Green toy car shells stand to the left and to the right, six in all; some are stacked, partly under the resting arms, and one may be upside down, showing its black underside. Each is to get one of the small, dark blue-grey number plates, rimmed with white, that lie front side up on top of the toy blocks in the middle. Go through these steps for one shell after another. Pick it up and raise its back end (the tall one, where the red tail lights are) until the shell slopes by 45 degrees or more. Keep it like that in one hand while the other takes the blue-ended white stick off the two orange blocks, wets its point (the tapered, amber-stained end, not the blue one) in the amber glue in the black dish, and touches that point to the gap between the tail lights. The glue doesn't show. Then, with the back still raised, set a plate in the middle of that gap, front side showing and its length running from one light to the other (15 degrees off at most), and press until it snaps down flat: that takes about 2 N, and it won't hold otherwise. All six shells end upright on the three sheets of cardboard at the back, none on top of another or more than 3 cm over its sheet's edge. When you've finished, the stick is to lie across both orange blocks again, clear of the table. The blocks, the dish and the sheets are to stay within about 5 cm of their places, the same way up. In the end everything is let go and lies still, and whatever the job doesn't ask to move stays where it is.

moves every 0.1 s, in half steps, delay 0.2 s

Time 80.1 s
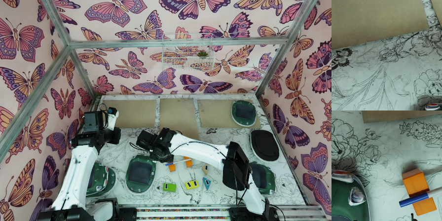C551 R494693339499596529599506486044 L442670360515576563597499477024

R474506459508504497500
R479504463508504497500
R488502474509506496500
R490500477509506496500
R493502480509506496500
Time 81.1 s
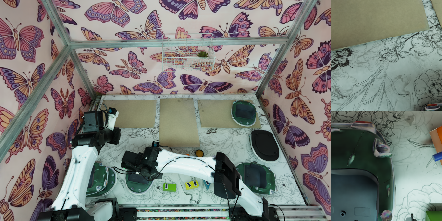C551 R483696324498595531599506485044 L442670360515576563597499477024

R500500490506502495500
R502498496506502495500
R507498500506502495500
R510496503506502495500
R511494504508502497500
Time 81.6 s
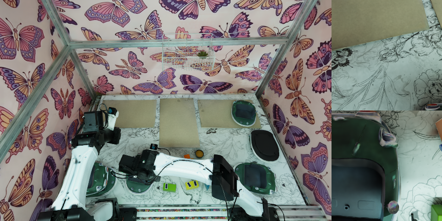C551 R481697322498595531599507485044 L442670360515576563597499477024

R511494504508502497500
R511494504506502495500
R510496503506502495500
R510496503
R504496502
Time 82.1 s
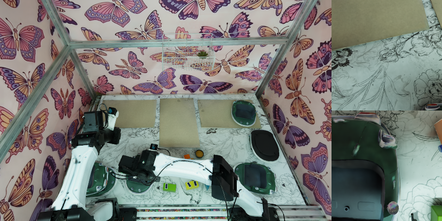C551 R481697322499594533599506484044 L442670360515576563597499477024

hold
hold
hold
hold
hold
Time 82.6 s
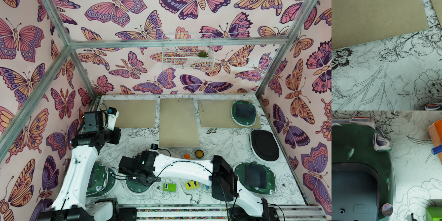C551 R482697322501594534599504484044 L442670360515576563597499477024

R496518508
R497540515500498503500
R497540515
R498546517
R492538519
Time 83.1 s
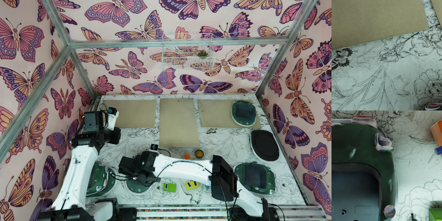C551 R482699322501594535599505484044 L442670360515576563597499477024

R496544521
R498536517
R497536512
R497536510
R502540509
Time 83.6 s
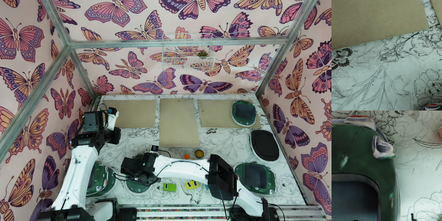C551 R481704324500594535598507484044 L442670360515576563597499477024

R503540510
R504538512
R504538512
R503534510
R503530508
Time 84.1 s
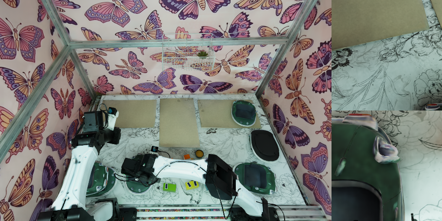C551 R481707325499594535598507484044 L442670360515576563597499477024

R504526505
R505522506498496497500
R506520505498496497500
R506520505498496497500
R506520505
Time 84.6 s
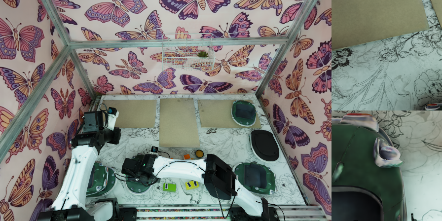C551 R480709326499594535598507484044 L442670360515576563597499477024

R505516504
R501510502
R499506498
R499502496
R499502496
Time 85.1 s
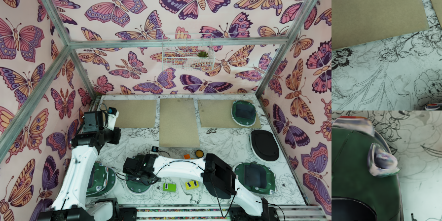C551 R481711327500594535599506485044 L442670360515576563597499477024

hold
hold
hold
R502500499499500498460
R502500499499500498460
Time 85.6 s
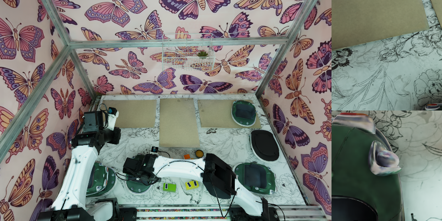C551 R481711327499594534599506486044 L442670360515576563597499477024

R500500500500500500477
R500498500500500500481
R500500500500500500481
R500500500500500500481
R500470500
R501440502
R509414511501496504490
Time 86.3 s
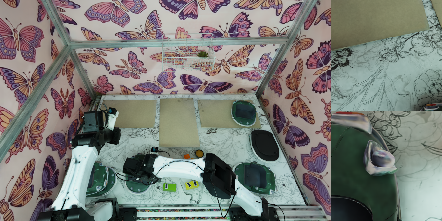C551 R482711326500594534599505486020 L442670360515576563597499477024

R514396525503490510490
R520394530504488515490
R529378538509484521490
R533370540511480527490
R536374540512476529490
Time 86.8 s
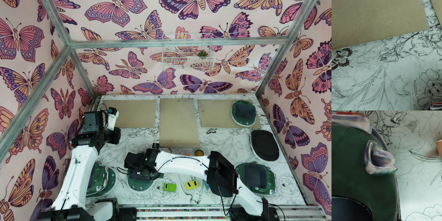C551 R485705328501595531599503489020 L442670360515576563597499477024

R517396535512480529490
R517402535515478529490
R522406531518476529490
R534398532520472530490
R520400530519478531490
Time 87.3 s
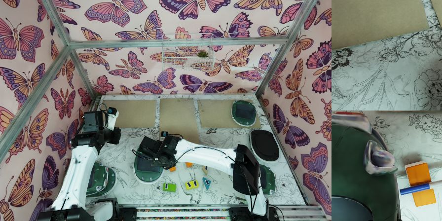C551 R495691334491594532600509500020 L442670360515576563597499477024

R520396533526476533490
R525400529528474534490
R541404524530470532490
R548396526536470533490
R546392528540468535490
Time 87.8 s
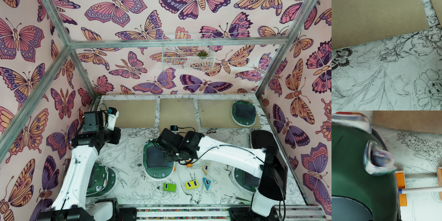C551 R508682338478591536597517516020 L442670360515576563597499477024

R535400523540470532490
R536408518544470532490
R541414514549468531490
R530422512543472527490
R528426517544470524490 L526510505500512500500
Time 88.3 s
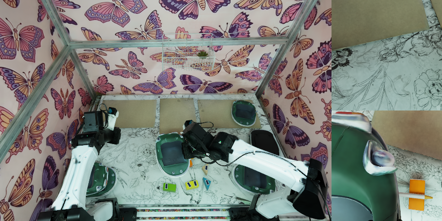C551 R522674339466583544592521532020 L442670360515576563597499477024

R522434519546468520490 L553522510500524500500
R523464520534464509490 L579532510500534500500
R517480522524462502490 L593540509500542500500
R497480522518464501490 L579536505500536500500
R496494518512462499490 L578534503502536499500
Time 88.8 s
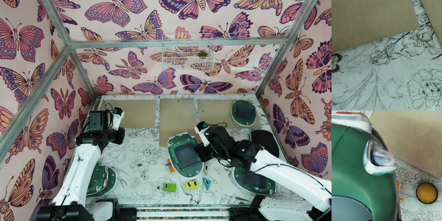C551 R534674340458577549586516549020 L448673361521577561595500468024

R500506513506460498490 L583534500503538498500
R506508511503462498490 L585536495502538496500
R510512507502460499490 L588538490500540497500
R508512501498456501490 L590538486502542496500
R510512500498456504490 L586536484502540496500
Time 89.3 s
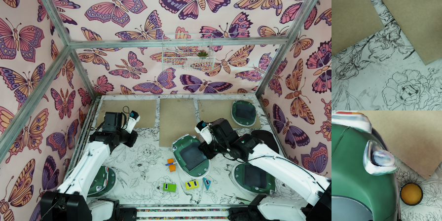C551 R540681344458582538576509564020 L464680361535578553584499446024

R510512497498454507490 L587538476502540496500
R511506494498452514490 L588536473502540496500
R510504493498452517490 L585536470502540496500
R510500493500452523490 L584536465502540496500
R510496490501452527490 L584538461502542496500
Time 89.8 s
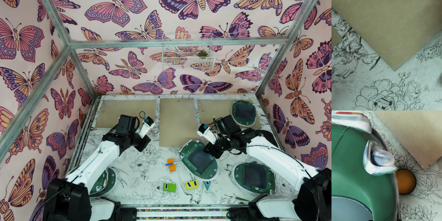C551 R548689345455587521562513578020 L480686357547577543568499427024

R507490490502454532490 L581536458502540496500
R507484490504458538490 L579538452501542494500
R506478491507460542490 L577538446501542494500
R505470494510464545490 L574536446501540494500
R503464498515468549490 L572536440501540494500
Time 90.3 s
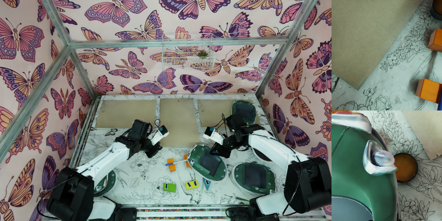C551 R555694344446584507545522586020 L493692351555577532551499414024

R503458498517472552490 L571536435501540494500
R501454502519476554490 L567536433499540496500
R509446508524482557490 L546526452499530496500
R514440512530486562490 L527516472499518496500
R522434519537494565490 L511508484499510496500
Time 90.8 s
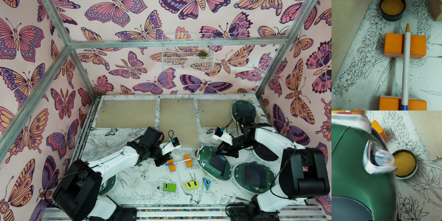C551 R561695345430571502528526592020 L506699341562577518530499404024

R525428523540500565490 L506508485498506497500
R525426523542506561490 L505510484498506497500
R521426524541510554490 L505510484496506498500
R517428522537512548490 L503508488496504498500
R512434519530512540490 L502504493
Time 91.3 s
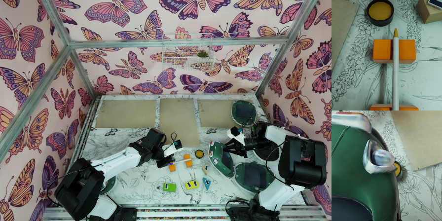C551 R570693349413548512522516596020 L508699339563576516525499403024

R511440517522512536490 L502504496
R509444516519512531490 L500504497
R508446514515512529490
R507448512512512526490
R510450513512514526490
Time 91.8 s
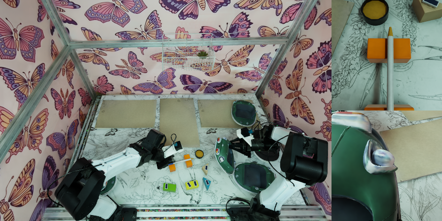C551 R575689352408534522525504597020 L508700338564575514524497403024

R511450514511514527490
R507452512507512525490
R500456510504510522490
R496456508502508519490
R495456506501508517490
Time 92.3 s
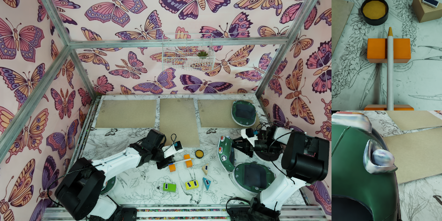C551 R577688353408528527528499596020 L508700338564575514524497403024

R496458505501508517490
R496458505501508517490
R496460505502508516490
R498466504501506512490
R498474504502504509490
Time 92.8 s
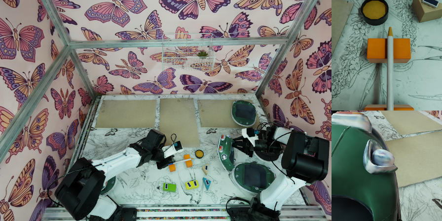C551 R577686353407524528529500596020 L508700338564575514524497403024

R500486503
hold
hold
R502504499
R502506499
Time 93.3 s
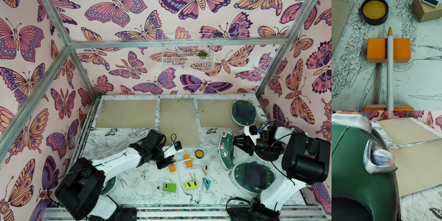C551 R577682354407519531531501595020 L508700338564575514524497403024

R500506500
R500506500
R500506500
R500506500
R500506500
R500506500
R500506500 L511514501
R500504500 L521530501501502502500
R500504500 L528540504
